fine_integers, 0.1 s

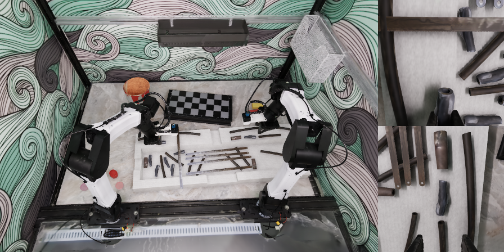R 317 -317 135, 0 20 -98, 100 5 1, 36. L 292 131 81, 1 -27 -96, -100 -4 0, 12. Camera -180 21 918, 55 -3 -83, -4 -100 1
31665,-31704,13481,-20644,-21710,-2146,3582,29195,13113,8085,21209,-20376,2914,1173

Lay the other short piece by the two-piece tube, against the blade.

31653,-31727,13475,-20648,-21713,-2125,3602,29879,10773,8181,21500,-20282,2971,0
